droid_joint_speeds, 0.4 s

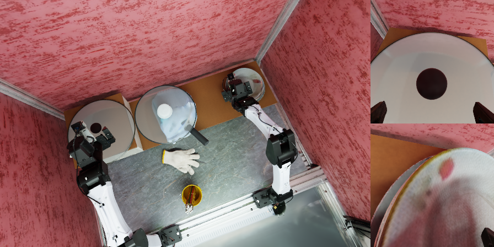R joints 2 133 104 -20 22 -8, 594 -342 84, 62 -37 -69, -10 -91 40, 99. L joints 9 109 110 -39 1 0, 533 385 294, 78 11 -62, 15 -99 0, 96. Camera 250 77 1064, 25 -8 -97, -34 -94 -1

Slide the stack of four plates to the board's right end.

[0.12, -0.18, -0.10, -0.11, 0.10, 0.08, 0.01, 0.00, 0.33, 0.16, 0.16, -0.01, 0.01, 0.20]
